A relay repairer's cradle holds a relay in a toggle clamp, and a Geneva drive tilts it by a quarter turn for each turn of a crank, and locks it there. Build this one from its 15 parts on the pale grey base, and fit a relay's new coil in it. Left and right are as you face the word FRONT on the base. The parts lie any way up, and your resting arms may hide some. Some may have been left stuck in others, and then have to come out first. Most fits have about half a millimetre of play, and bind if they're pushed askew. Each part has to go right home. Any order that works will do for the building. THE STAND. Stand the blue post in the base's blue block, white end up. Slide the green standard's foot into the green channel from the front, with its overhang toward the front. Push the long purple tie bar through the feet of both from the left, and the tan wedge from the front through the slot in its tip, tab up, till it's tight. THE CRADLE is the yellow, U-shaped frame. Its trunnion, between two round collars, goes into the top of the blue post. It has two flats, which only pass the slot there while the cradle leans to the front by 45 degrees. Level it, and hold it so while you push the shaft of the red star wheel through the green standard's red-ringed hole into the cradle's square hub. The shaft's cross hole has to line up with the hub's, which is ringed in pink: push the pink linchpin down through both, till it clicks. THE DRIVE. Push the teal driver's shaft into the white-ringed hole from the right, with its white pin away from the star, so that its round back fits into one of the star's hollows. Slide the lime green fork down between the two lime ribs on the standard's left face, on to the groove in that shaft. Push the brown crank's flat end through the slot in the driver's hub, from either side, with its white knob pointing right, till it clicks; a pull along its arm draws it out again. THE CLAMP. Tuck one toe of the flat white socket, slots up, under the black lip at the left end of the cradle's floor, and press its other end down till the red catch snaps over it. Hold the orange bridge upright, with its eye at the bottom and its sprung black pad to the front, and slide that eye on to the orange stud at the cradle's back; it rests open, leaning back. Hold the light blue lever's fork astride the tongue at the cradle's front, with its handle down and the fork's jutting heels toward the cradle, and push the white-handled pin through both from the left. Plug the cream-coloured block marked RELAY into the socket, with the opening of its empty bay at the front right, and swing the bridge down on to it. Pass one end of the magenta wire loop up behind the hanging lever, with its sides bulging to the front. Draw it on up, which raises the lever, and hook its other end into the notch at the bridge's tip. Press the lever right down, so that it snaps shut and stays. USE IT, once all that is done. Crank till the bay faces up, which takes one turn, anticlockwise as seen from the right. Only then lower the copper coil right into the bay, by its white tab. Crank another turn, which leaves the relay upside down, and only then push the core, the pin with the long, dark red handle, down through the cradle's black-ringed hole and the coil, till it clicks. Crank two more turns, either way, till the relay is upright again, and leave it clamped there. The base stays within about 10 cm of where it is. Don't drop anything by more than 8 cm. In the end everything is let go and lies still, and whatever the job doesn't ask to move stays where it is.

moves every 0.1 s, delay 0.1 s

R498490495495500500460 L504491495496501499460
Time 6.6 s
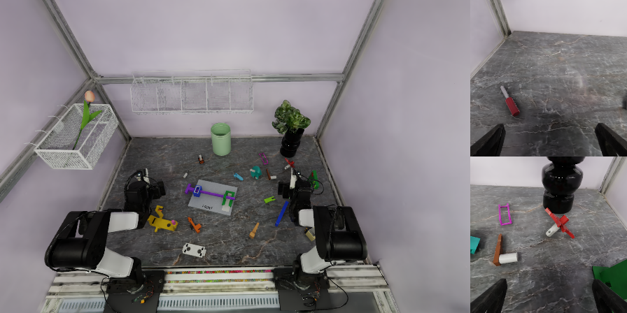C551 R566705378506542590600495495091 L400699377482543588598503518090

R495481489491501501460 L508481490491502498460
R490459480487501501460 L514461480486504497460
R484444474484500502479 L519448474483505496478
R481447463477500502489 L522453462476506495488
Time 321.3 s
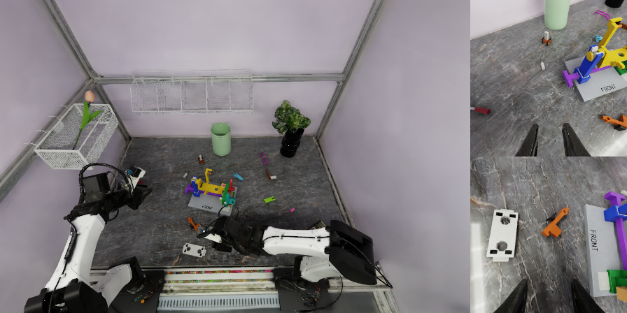C551 R478702316440572533520474594047 L414674354542561567585499447023

R481518474482500501500
R483514477485500501500
R489510483489500501500
R493510485490499500500
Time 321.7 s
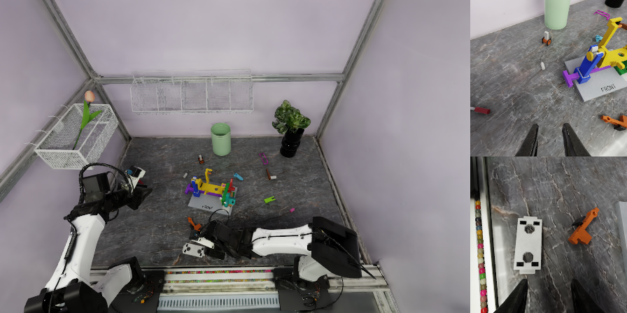C551 R471707309439576522521489597047 L414674354542561567585499447023

R496511487492499499500
R496512487492499498500
R498512487493498498500
R498511489494498498500
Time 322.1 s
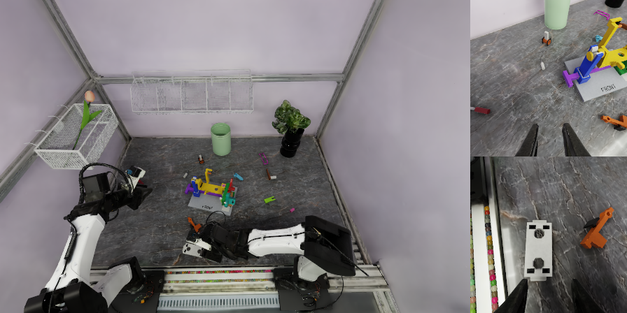C551 R469709306438576517522495598047 L414674354542561567585499447023

R499510489494498497500
R499511489494498497500
R500510490495498497500
R502509491496499497500
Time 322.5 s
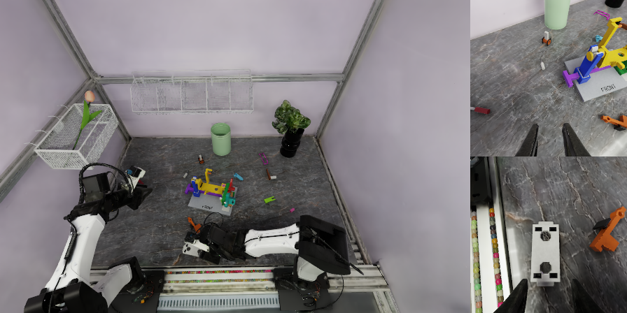C551 R467710304438577514522499598047 L414674354542561567585499447023

R503507493497498497500
R504506494497498497500
R504506495498498497500
R505507495498498497500
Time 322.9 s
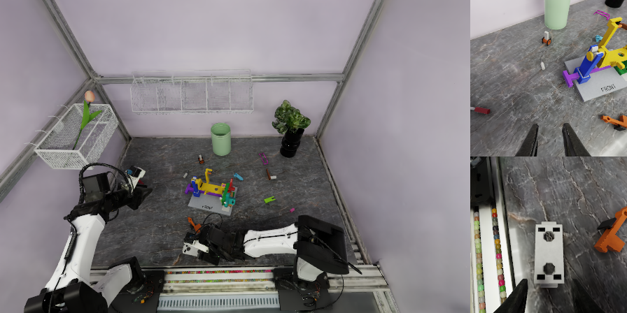C551 R467711304438577513522501598047 L414674354542561567585499447023

R505506496498499497500
R505506497499499497500
R505505498499499497500
R504505498
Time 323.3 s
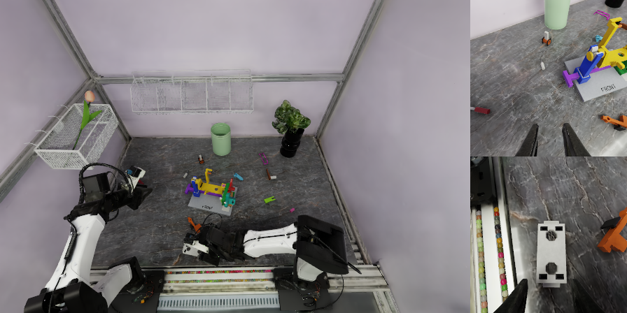C551 R467711303438578512521502598047 L414674354542561567585499447023

R503503499
R502502500
hold
hold
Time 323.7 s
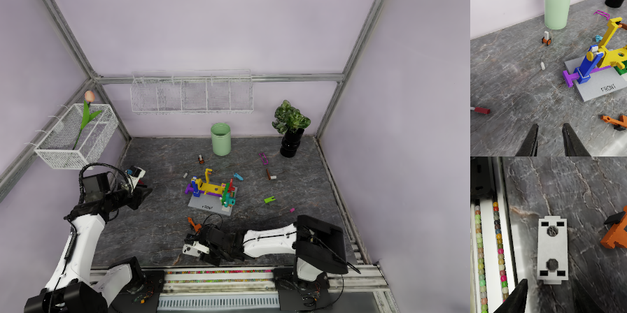C551 R468712302440579511521503598047 L414674354542561567585499447023

hold
R494504504501500501500
R489507507501500502500
R485508510502500503500
R485500509502500505500
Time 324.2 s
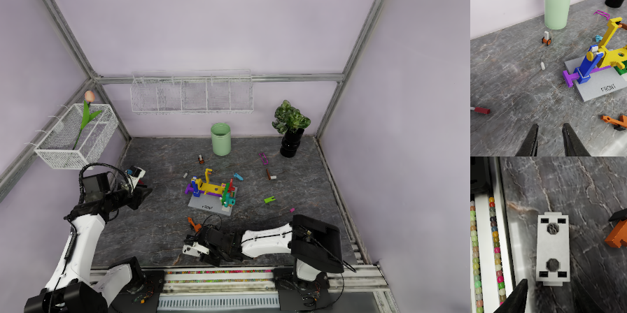C551 R468715302442581510520503598047 L414674354542561567585499447023

R484496508502500506500
R485495508502501506500
R486499508502501505500
R488500508501501504500
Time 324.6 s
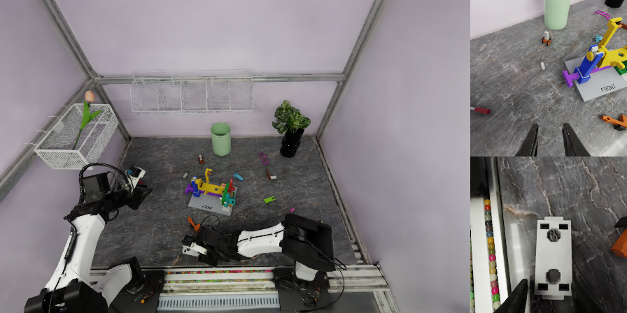C551 R465717303440580510520502598047 L414674354542561567585499447023

R491502507501501503500
R492502506
R492501505501501503500
R492499505501501503500
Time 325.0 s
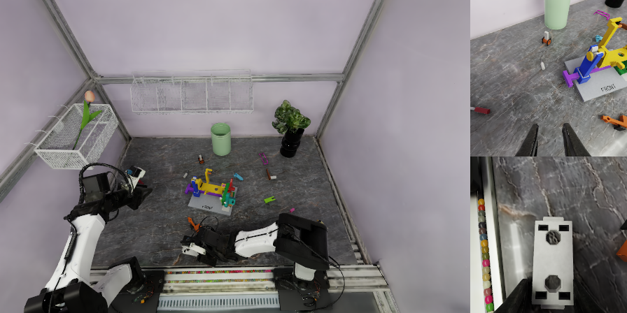C551 R464720303441580510520502598047 L414674354542561567585499447023

R494498505501501503500
R495498505
R496498504
R496498504
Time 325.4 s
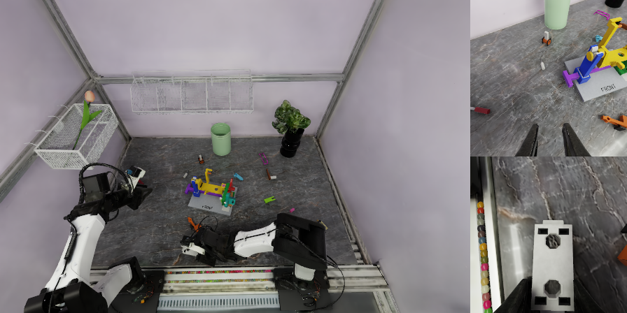C551 R463720304440579510520502598048 L414674354542561567585499447023

R496498504
R497498504
R498498504
R499498503
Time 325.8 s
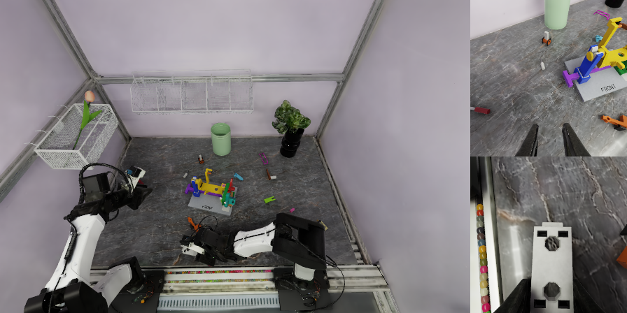C551 R463720304439579511520502598048 L414674354542561567585499447023

R499498502
hold
hold
R499499500500500500460
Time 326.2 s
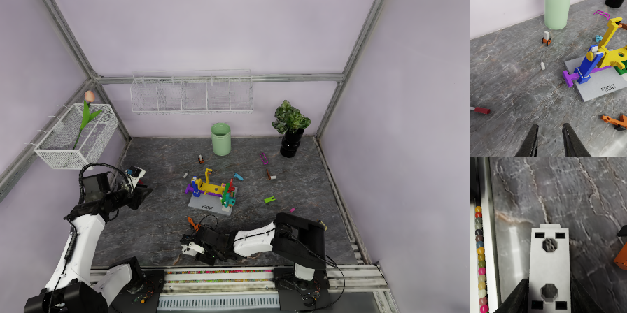C551 R462720304439578511520502598048 L414674354542561567585499447023

R500499500500500500460
R500499500500500500462
R500499500500500500462
R500499500500500500462
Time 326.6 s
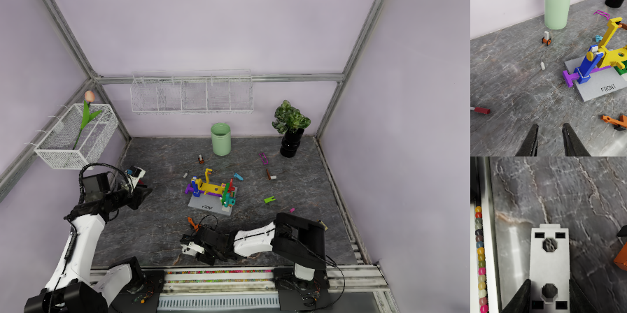C551 R462720305439578511520502598040 L414674354542561567585499447023

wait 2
R501492500
R503484500500500498490
R503476500
R503470500500500500490
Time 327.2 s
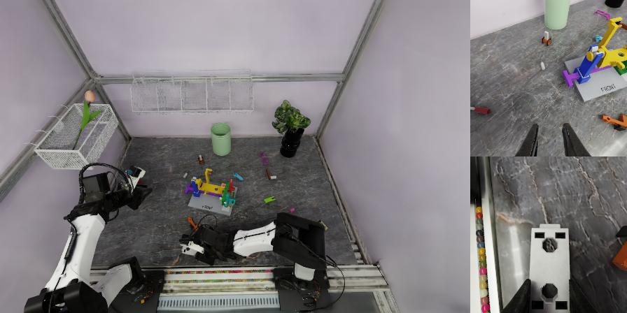C551 R462718305440579511520502598040 L414674354542561567585499447023

R503477499
R505489499
R506498498
R505499499
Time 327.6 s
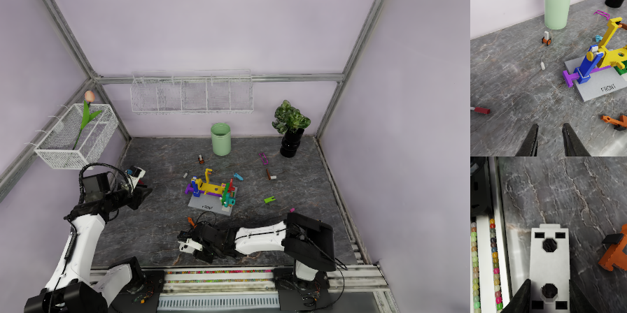C551 R462712305439578511520502598040 L414674354542561567585499447023

R504498499
R503497499
R502496499
R501496500
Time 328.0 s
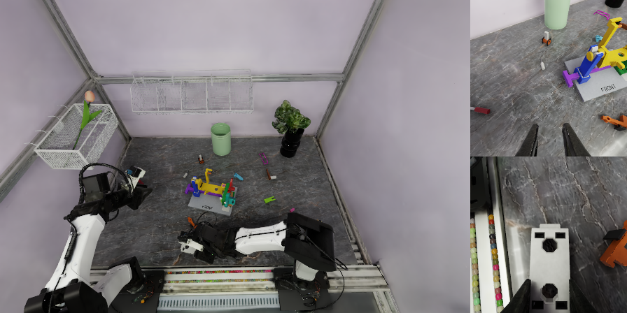C551 R462712305440579511520502598040 L414674354542561567585499447023

R501497500
hold
hold
hold
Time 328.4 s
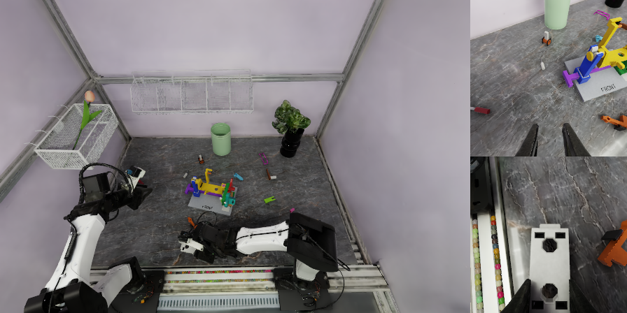C551 R463711305439579511520502598040 L414674354542561567585499447023

hold
R504489503499499498490
R507477506498498495490
R510464521497499493490
R511457532496498491490
R517468536496498488490
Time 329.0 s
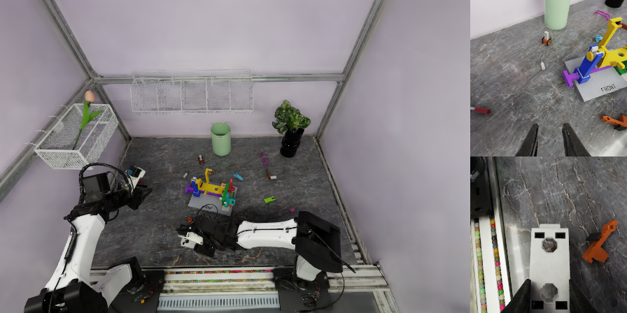C551 R463702310441580511521502598040 L414674354542561567585499447023

R522483532494497485490
R522496522493496483490
R521503521492496482490
R520504523492496483490
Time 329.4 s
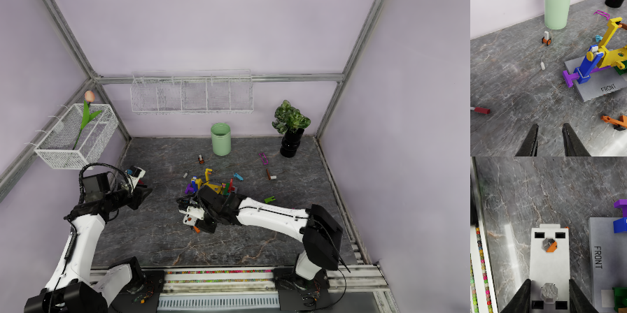C551 R467690325447584512524501597040 L414674354542561567585499447023

R519501524492497484490
R519499526492497485490
R518499526492497485490
R518501524491497485490
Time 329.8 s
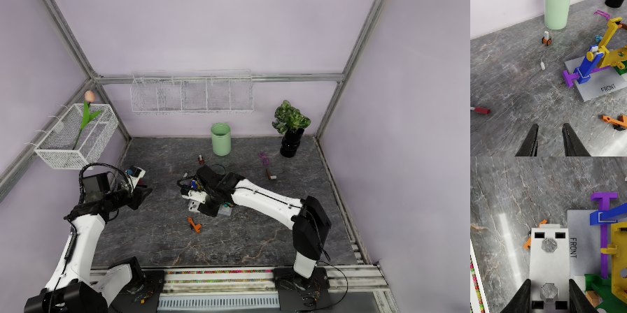C551 R471684337457590511525500597040 L414674354542561567585499447023

R518503524491497485490
R518506521491497485490
R517508517491497486490
R516510512492498487490
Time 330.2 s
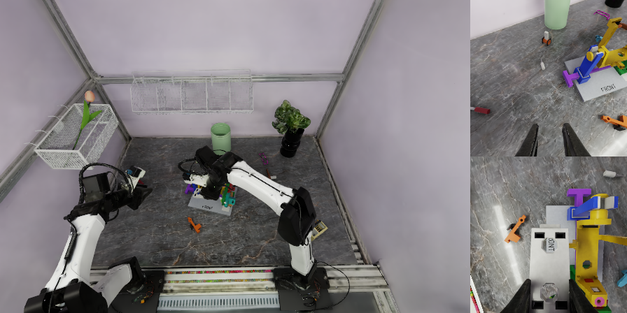C551 R474680349465593509525500597040 L414674354542561567585499447023

R513512504492498489490
R511516503493498490490
R509518504494499491490
R507519506495500492490
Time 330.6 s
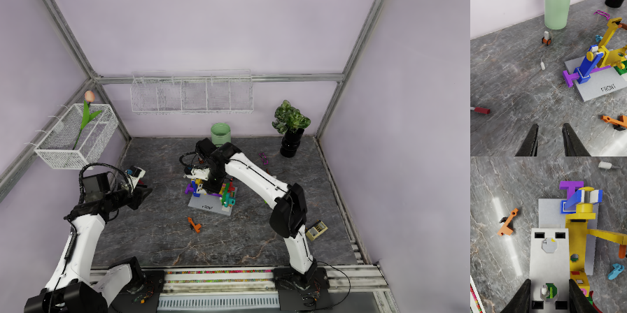C551 R476679353471595506524501597040 L414674354542561567585499447023

R506518507495500493490
R505517506495500493490
R505516506495500494490
R505517506495500494490
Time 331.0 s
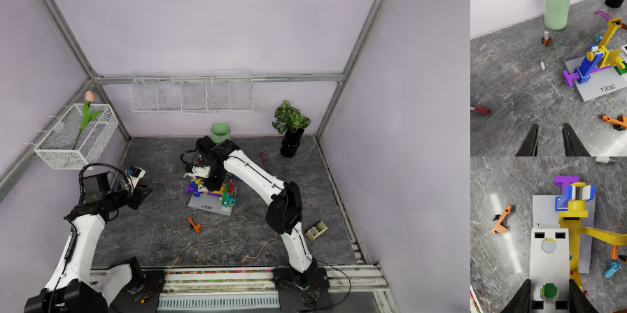C551 R477680356473596505524501597040 L414674354542561567585499447023

R505517504495500494490
R504517502496500494490
R503516499496500495490
R503515497496500495490
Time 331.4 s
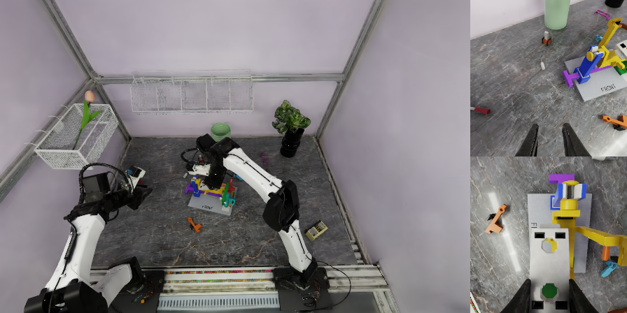C551 R478680359475597505525501597040 L414674354542561567585499447023

R502515497496499496490
R502515497496499496490
R502515497495500496490
R502514497496500496490
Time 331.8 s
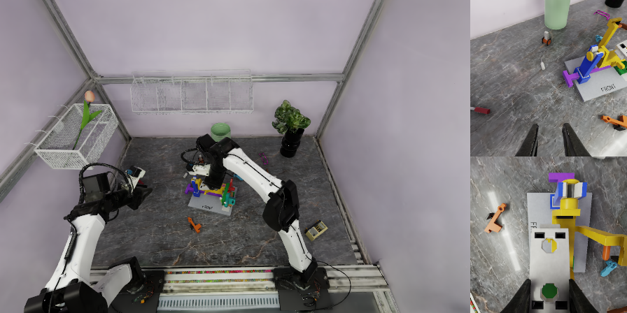C551 R478681359476597505524501597040 L414674354542561567585499447023

R502510498497500497490
R501503499
hold
hold
